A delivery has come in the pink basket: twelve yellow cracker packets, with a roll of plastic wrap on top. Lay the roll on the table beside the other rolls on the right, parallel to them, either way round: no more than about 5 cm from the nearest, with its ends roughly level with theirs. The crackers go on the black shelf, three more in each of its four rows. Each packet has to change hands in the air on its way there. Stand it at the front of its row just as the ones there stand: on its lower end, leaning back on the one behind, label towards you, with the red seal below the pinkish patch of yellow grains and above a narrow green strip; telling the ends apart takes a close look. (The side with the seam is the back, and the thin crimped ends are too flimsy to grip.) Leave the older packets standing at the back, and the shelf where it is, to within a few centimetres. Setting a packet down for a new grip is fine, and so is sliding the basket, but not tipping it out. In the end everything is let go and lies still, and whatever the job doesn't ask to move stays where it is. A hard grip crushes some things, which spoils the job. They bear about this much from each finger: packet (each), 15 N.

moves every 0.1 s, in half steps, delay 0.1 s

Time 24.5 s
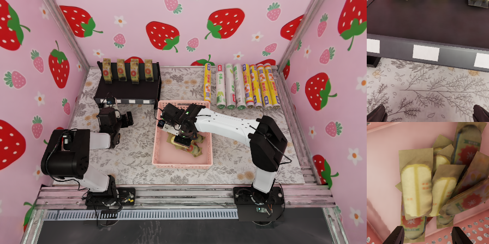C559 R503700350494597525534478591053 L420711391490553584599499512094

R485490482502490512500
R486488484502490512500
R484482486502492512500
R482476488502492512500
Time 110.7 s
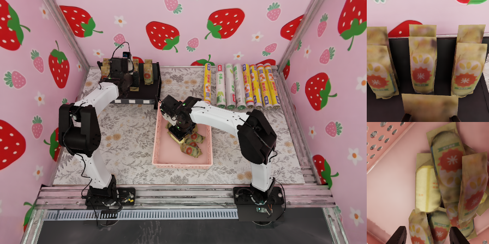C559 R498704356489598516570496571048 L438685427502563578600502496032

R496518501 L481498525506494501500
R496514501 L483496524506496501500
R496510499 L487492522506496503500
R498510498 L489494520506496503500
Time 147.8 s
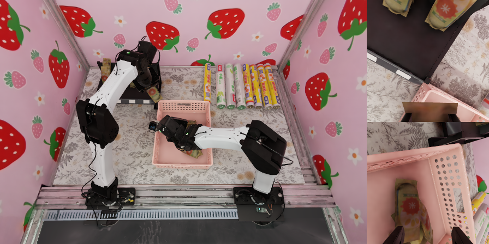C559 R491700368481564574528431567053 L461681406501593536585480549032

R503486504462500531500 L485470573540546531500
R501484504462500531500 L485462573542546531500
R501484504462500533500 L482452573546546530500
R499482504464500531500 L482446573546544528500
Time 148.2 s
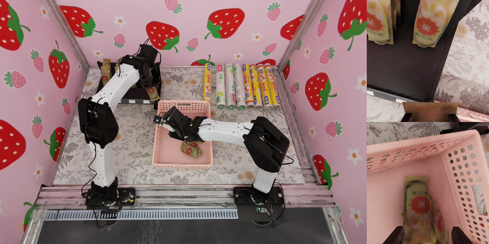C559 R493703369474576560536450579053 L459685414498589545596489526032

R498484502466500529500 L482442573548544528500
R494488503475498526500 L483448573543536522500
R492494501483498520500 L482458565537528517500
R492500499488498516500 L486460558532520512500
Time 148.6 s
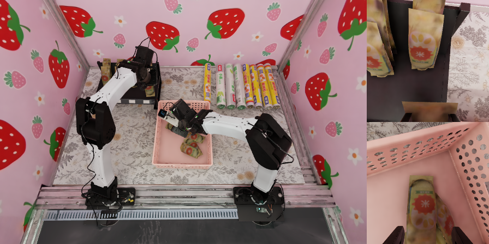C559 R495705370467581548541467585053 L457685421498582557600498506032

R494504501491500511500 L489466552527514508500
R496504503493500509500 L493470541523512505500
R501510504495500507500 L497478535519508504500
R503514506497502504500 L496486531514506502500
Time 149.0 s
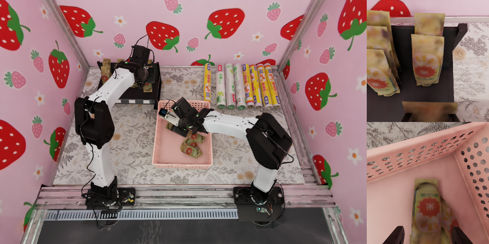C559 R494705369462582544542473587053 L454684426499578563600502500032

R503518506 L496490531512506500500
R503518506496502503500 L496496531510504501500
R503516506 L494500531510504501500
R503510506 L500502528508504499500
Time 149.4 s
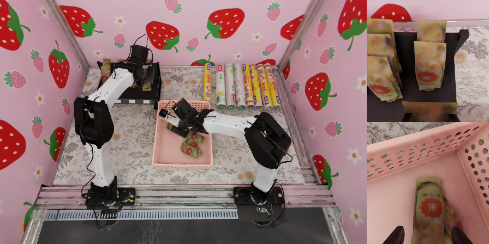C559 R494707369462582543542474587053 L453683428499576565600503499032

R503506506 L501498526508504499500
R503504506 L503494522508504499500
R503504506 L503490522510504499500
R503504506 L503488522510504499500
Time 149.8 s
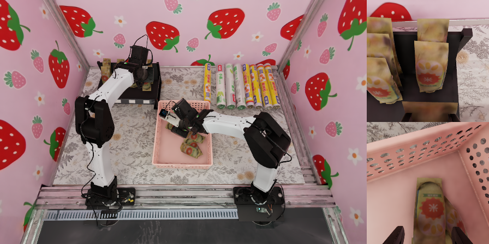C559 R494708369461582542542475587053 L453685428499577564600503499032

R503504506 L503488522510504499500
R503502504 L502492518508502499500
L502494512
L501496508
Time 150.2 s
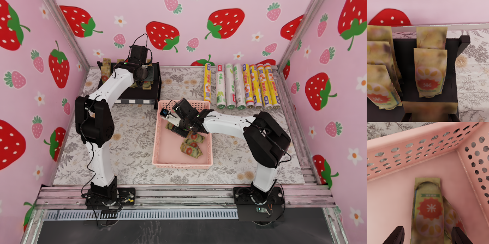C559 R494708370461582542543476587053 L453684430500575566600502497032

L501496504
hold
hold
hold
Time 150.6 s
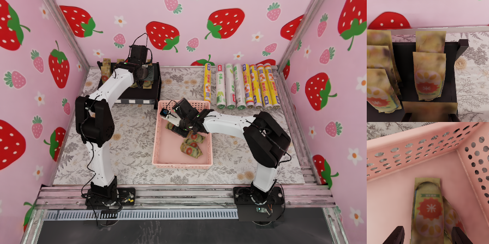C559 R494708370461582542543476587053 L453684431500574567600502497032

R496504503 L500500502
R493508505 L501502506
R489510510 L499502508
R487510512 L499500510
R484502514 L499496510
R480496517 L501494510
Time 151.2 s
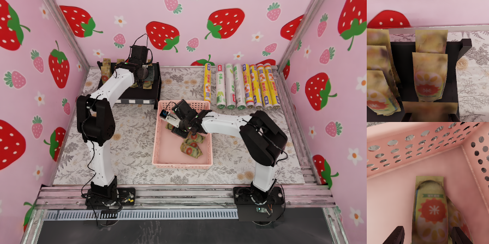C559 R494712370463583541543476587053 L453685432500574567600502497032

R476492519505500505500 L501496510
R475492522505502507500 L501496508
R477492521505502507500 L501498508
R477492521505500505500 L501498508
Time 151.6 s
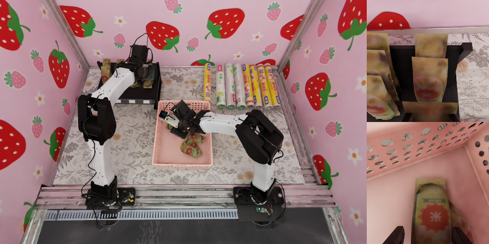C559 R493714371463583541543477587053 L453685434500574567600502497032

R477492521505500505500 L501498508
R475492524505500505500 L501498508
R477492521505500505500 L499496510
R479494521503500506500 L499498508
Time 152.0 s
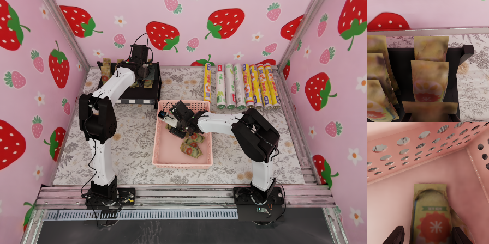C559 R491717373463583541543477587053 L454686435500574567600502497032

R479494521503500506500 L501502506
R479494521505500505500 L501504506
R478496519505500505500 L501506508498502500500
R478496519 L501504510
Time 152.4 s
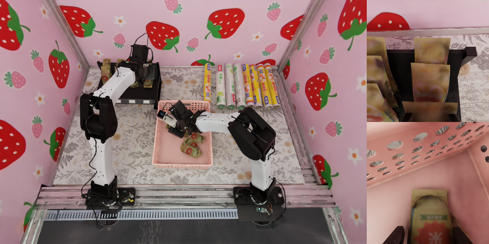C559 R490719374462583541543477587053 L453687436500574567600502497032

R480492517 L501500506
R480492519 L500500500
R480494517 L502502498
R478498519 L502506498
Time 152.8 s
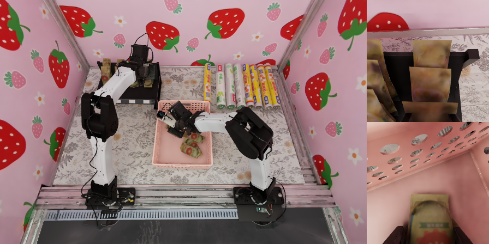C559 R489720375462583541543477587053 L453688437501574567600502497032

R480500519 L502510498
R484496514502500502495 L502510498
R489496511502500502495 L500510498
R493496507502500500495 L499512496
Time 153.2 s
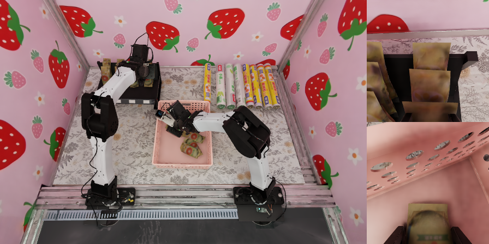C559 R487721376461582542544477587050 L454688438501574568600502497032

R493494507502500500495 L501512494
R493494507502500500495 L499512494
R493494507502500500495 L499512494
R495494507502500500495 L499512494
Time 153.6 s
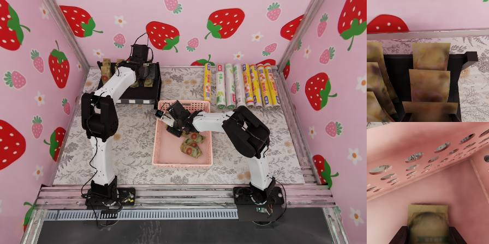C559 R486721377461582542544477587043 L454688437501574567600502497032

R497494504502500500495 L499508496
R500496502500500500495
R500498500500500498495
R502500500500500498495
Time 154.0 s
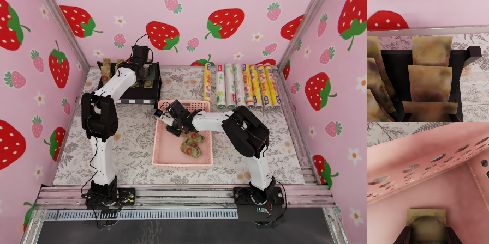C559 R486720377460582542544477587036 L453689437501575567600502497032

R502500500500500498495
hold
hold
hold
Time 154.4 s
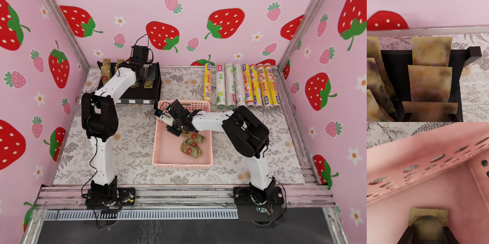C559 R486720377461582542544477587031 L453689437501575567600502497032

hold
L500498500502500500521
L500498500502500500521
L500498500500500500512
L500492500
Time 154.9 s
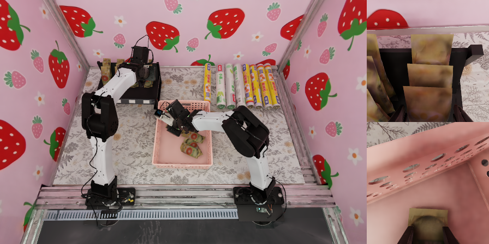C559 R486720377461582542544477587031 L453690437501575566600502497052

L500492502
L500492502
L500492502
L500492502
L502492502
L500494500
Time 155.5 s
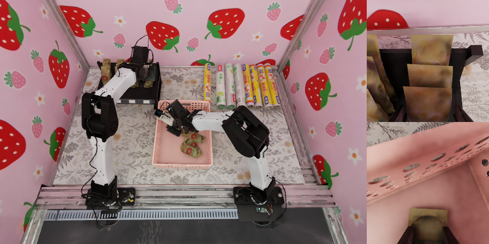C559 R486720377461582542544477587031 L453689437501574567600502497052

hold
hold
hold
hold
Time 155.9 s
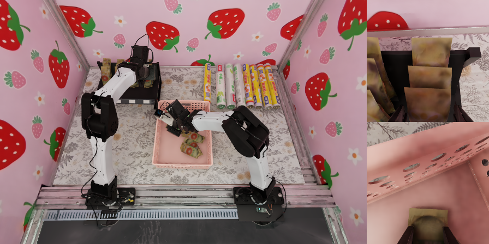C559 R486720377461582542544477587031 L453689437501574567600502497052

hold
hold
R502482498
R505464495
R515438494500502502500
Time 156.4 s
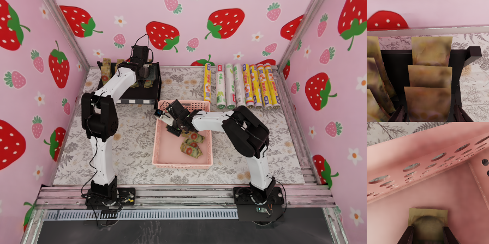C559 R486720377461582541544477587031 L453689437501575567600502497052

R523410491
R546382498505512509500
R568366507506520513500
R598376511506530517500
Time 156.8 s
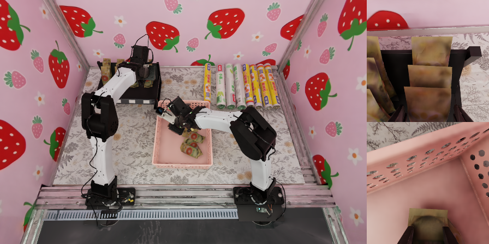C559 R490711376462583541545477586031 L453689437501575567600502497052

R620402504502534516500
R620438490498534512500
R605454486498532512500
R593460484500528512500
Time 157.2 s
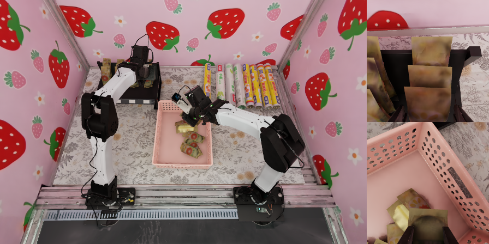C559 R508695377464579550561480576031 L453689437501575567600502497052

R561472488499520510500
R563476488502522512500
R571482485502524514500
R590486478504530516500
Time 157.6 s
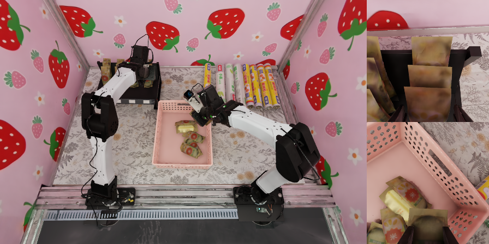C559 R517692375466578552569482571031 L453689437501575567600502497052

R590486480507532519500
R584492479509530519500
R582502479509530519500
R576514480511530519500
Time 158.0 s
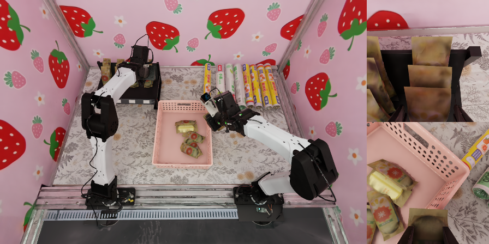C559 R532694371471577557579486559031 L453689437501575567600502497052

R570522479513528520500
R564526479513528520500
R539510491512520517500
R533512494514520516500
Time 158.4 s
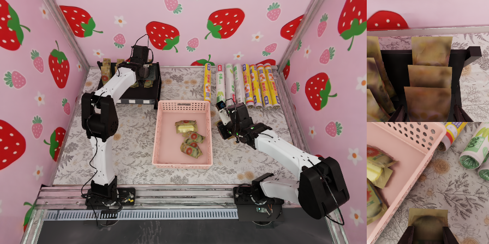C559 R545701365476576561588490547031 L453689437501575567600502497052

R535520493517520518500
R550538483514524516500
R550544481514524516500
R543542486517522518500
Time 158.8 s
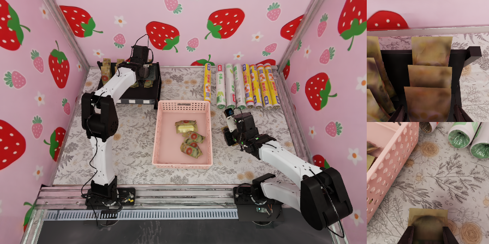C559 R552709361480574564592493537031 L453689437501575567600502497052

R526524497518516516500
R517518506518512514500
R508512513520510513500
R506516513518508512500
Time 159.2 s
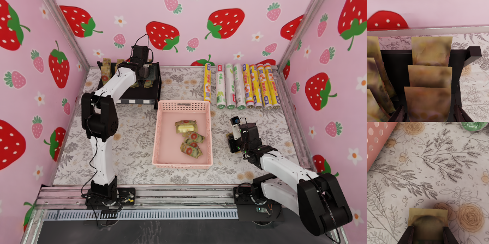C559 R558717357483572567596495529031 L453689437501575567600502497052

R503522510513506510500
R500504514513504510500
R496488517515502510500
R497486510511502509522
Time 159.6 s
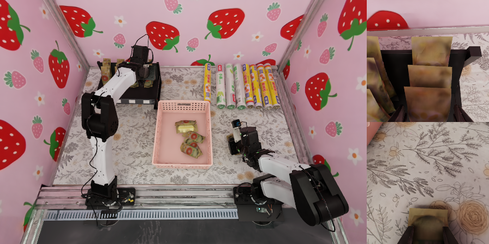C559 R559722358484571569596496527031 L453689437501575567600502497052

R497490504509500509522
R496492503507500507512
R496494501507500507500
R496494501507500505500
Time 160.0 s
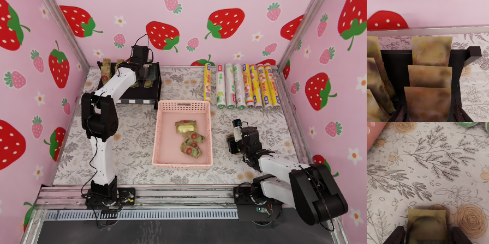C559 R559721359483569570597497526052 L453689437501575567600502497052

R496492503506500503500
R497474504502500502500
R499458504496500501500
R499456504483500496500
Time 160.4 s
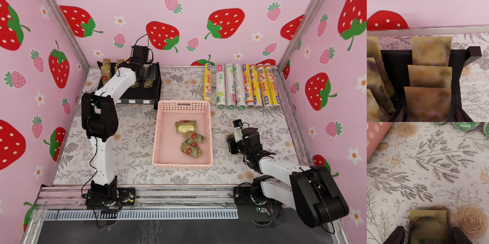C559 R559718359481566573597499526052 L453689437501575567600502497052

R498462502471500492500
R501490494454500486500
R506512481443500483500
R507524477437500482500
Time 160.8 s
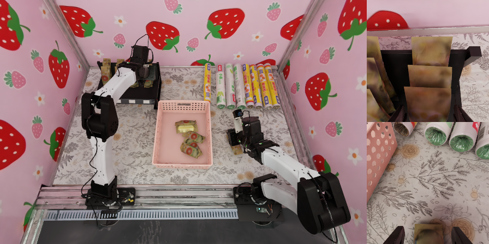C559 R557710363483572568597499526052 L453689437501575567600502497052

R508520473437500480500
R507514475437500482500
R509510475437500482500
R508510471437500482500
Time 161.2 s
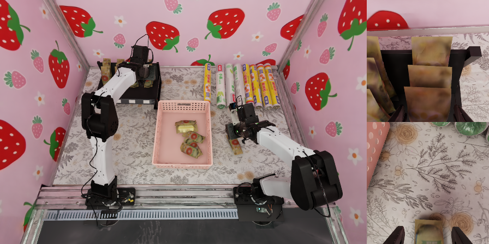C559 R557709365488587547597499526052 L453689437501575567600502497052

R510510466435500480500
R511508464435500480500
R511504464435498480500
R513502462435498482500
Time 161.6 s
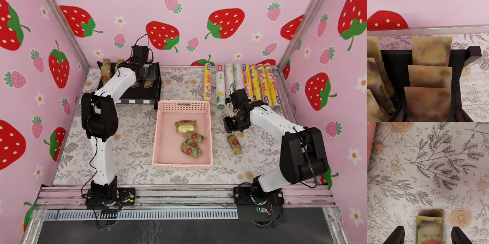C559 R556708367496598521596499526052 L453689437501575567600502497052

R513500460437498482500
R514498456441498484500
R514496454445498483500
R514496454454498486500
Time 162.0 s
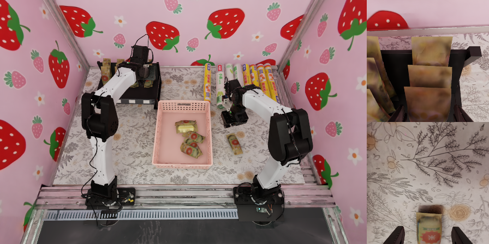C559 R556707368501600501596499526052 L453689437501575567600502497052

R512496456460498487500
R513498458468498490500
R511498462475498491500
R512498466479498493500
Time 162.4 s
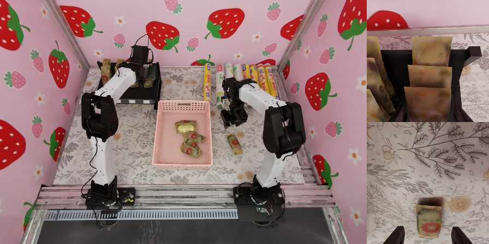C559 R556707367504600492596498527052 L453689437501575567600502497052

R510498470481498494500
R508498473483498494500
R509500475485498496500
R507498479487498496500
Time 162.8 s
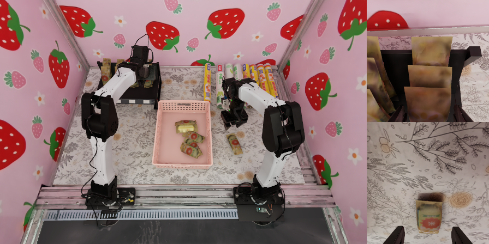C559 R557707365505599487596498527052 L453689437501575567600502497052

R504498485492500497500
R503498492
R501500496
hold
